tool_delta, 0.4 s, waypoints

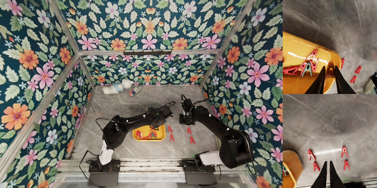R 308 803 377, 4 98 19, 98 0 -19, 7. L 118 806 379, 16 93 32, 87 -28 39, 22. Camera 904, -1 77 63, 100 1 0

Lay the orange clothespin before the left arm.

R500500500500500500499 L501501492498500499490
